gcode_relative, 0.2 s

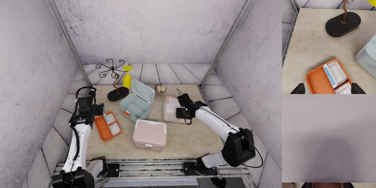R 317 -226 144, 36 -5 -93, -14 -99 0, 43. L 329 349 245, 75 5 -65, 7 -100 0, 59. Camera -121 75 900, 65 -2 -76, -2 -100 1

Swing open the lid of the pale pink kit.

T1 G91 G1 X-0.5 Y-0.1 Z-0.2 A-0.1 B-0.1 C0.1 S37.9
T2 G91 G1 X0.0 Y0.0 Z0.0 A0.0 B0.0 C0.0 S59.7
